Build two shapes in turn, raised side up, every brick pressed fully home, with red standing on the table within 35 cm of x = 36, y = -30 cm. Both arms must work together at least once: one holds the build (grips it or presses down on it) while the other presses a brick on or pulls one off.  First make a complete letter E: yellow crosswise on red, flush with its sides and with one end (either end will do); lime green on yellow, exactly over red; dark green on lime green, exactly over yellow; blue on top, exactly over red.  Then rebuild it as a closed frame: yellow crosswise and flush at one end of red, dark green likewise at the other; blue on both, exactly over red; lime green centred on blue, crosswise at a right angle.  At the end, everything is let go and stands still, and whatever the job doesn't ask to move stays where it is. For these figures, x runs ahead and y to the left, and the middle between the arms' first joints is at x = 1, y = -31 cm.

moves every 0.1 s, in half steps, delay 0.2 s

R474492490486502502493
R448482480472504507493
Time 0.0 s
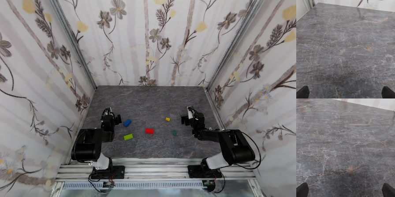C551 R576711379493548588598489514095 L427710376483547587598499519095

R425480471465508508500
R419484466465510508500
R428510455460516505500
R438526449455518501500
R440522449458520500500
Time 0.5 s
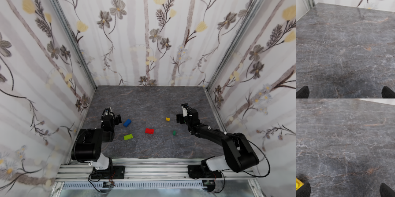C551 R559706376489559580599496517089 L427710376483547587598499519095

R438520453460520501500
R439524451459520498500
R439522451459520498500
R441518452461520497500
R439516451461520497500
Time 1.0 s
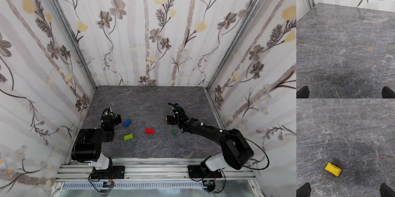C551 R542707369491575566599502512089 L427710376483547587598499519095

R440516449462520495500
R440514449462518495500
R441514448461518493500
R441514448461518493500
R437514446461516495500
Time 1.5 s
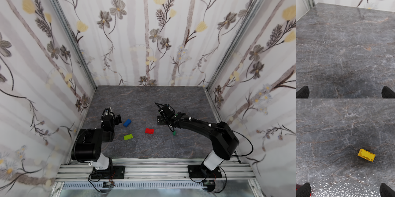C551 R525708363493586550600506504089 L427710376483547587598499519095

R437516441459516494500
R438514440458516491500
R441514439458516491500
R471514449467512491500
R483514448466512488500
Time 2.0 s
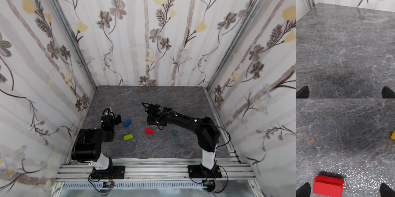C551 R506708357494594534600508496089 L427710376483547587598499519095

R486512451464512487500
R473510459463512489500
R478516454459512487500
R492520452456512486500
R502518454459510485500
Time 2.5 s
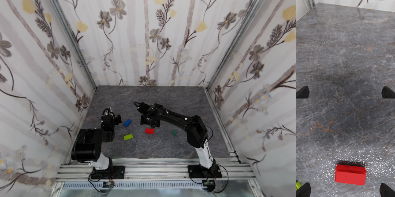C551 R497708354494598518599508489089 L427710376483547587598499519095

R513520458467508485500
R522522464476506486500
R523524469484504488500
R518526475488502488500
R519532478490502489500
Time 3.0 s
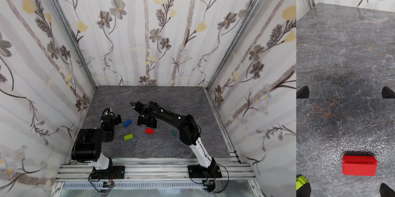C551 R494710350496600505599505484089 L427710376483547587598499519095

R516526481492500489500
R516524481492500489500
R514516484492500489500
R515516483492500489500
R515516483492500489500
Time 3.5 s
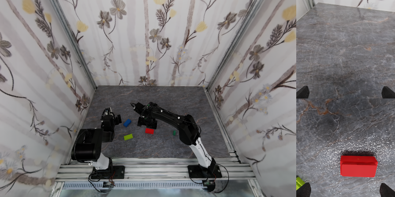C551 R495712350497600504599504483089 L427710376483547587598499519095

R515514483492500489500
R515514483492500489500
R511508485494500493500
R507502490
R503496495
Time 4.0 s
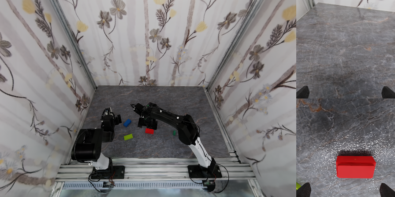C551 R496715348501600501599499483089 L427710376483547587598499519095

R501496498
hold
hold
hold
hold
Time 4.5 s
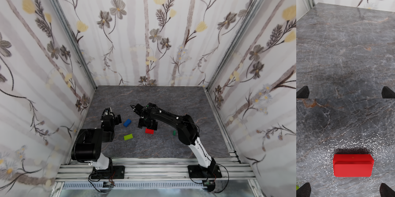C551 R496715347501600500599499483089 L427710376483547587598499519095

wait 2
R508514502
R514530502
R515534505
R505518513506500507500
R495502520508500511500
R491496520508500511500
R491494518508500511500
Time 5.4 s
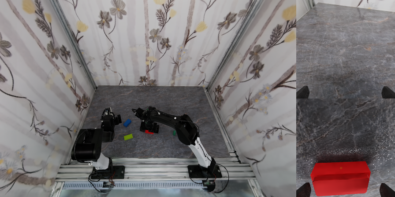C551 R500724345506600497598493483089 L427710376483547587598499519095

R491494518508500511500
R494496517506500510500
R492496516506500510500
R494494517506500507500
R495494515506500507500
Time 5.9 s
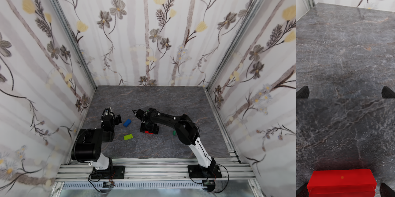C551 R500726345504600498598496483089 L427710376483547587598499519095

R496494514505500504500
R498492514505500504500
R498492513
R498492513
R499492511
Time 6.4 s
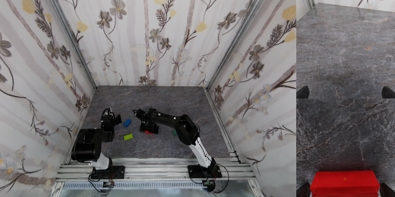C551 R499727345503600499598497483089 L427710376483547587598499519095

R500492509
R501492507
R500492504
R499492502
R499494502
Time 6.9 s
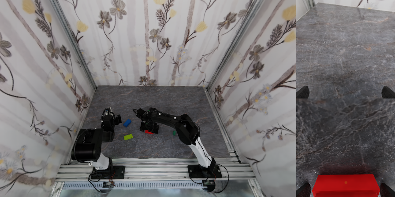C551 R499726347502600500598498483089 L427710376483547587598499519095

hold
hold
hold
hold
R500500500500500500463
R500500500500500500463
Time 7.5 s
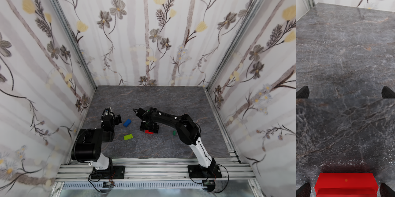C551 R499726347501600501599499483089 L427710376483547587598499519095

R500500500500500500480
R500500500500500500490
R500500500500500500490
R500500500500500500490
R500474500
R500450500
R500440500
R497438501
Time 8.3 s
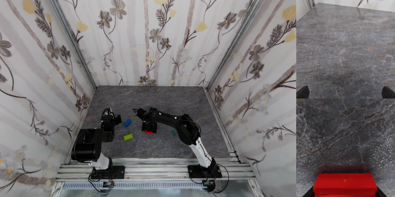C551 R500725347502600500599498483063 L427710376483547587598499519095

R515450505498482499490
R530464512497466496490
R545480521497452496490
R553488529498446499490
R549498528498442499490
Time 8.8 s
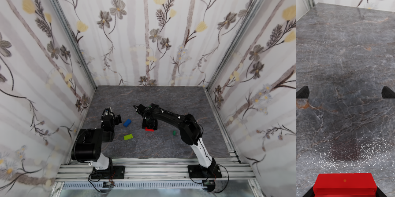C551 R502716349501600501600499494063 L427710376483547587598499519095

R543508522498438499490
R527516517500436500490
R522520515500436500490
R516520514501436503490
R511518514501438503490
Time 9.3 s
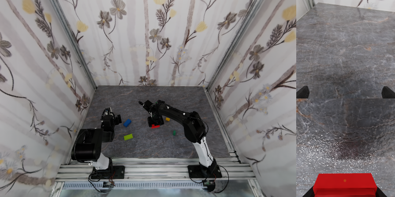C551 R512717354502600500596498527063 L427710376483547587598499519095

R507520512500438504490
R507522512500440504490
R505518509501454503490
R500520504501470503490
R494518504500484504490
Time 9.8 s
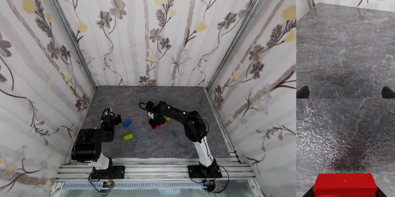C551 R515721356502600500580499559063 L427710376483547587598499519095

R495520502500492504490
R495522502
R496524500
R496524500
R496520500
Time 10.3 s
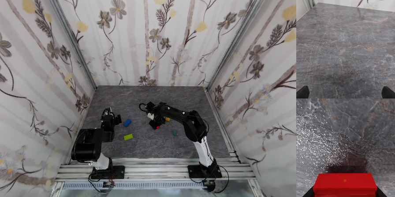C551 R515723356501600501576499565063 L427710376483547587598499519095

R496516500
R496514498
R496514498
R499514497
R499514497
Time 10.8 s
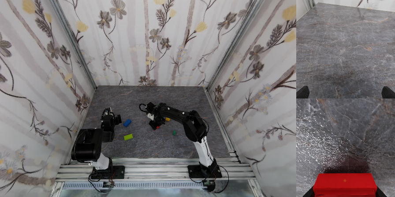C551 R514724356500600502576499565063 L427710376483547587598499519095

R500514496
R500512496
R500510496
R499510497
R499508497
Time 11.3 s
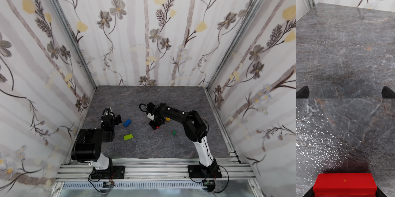C551 R514725357500600502576499565063 L427710376483547587598499519095

R499508497
R499508497
R501506498
hold
hold
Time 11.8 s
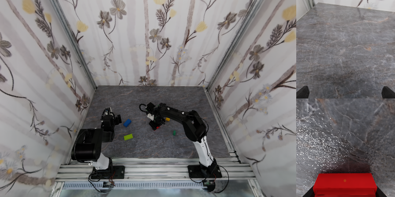C551 R514726356500600501576500565063 L427710376483547587598499519095

hold
R500498500498500499526
R500494500498500499526
R500458500500500500518
R499418502
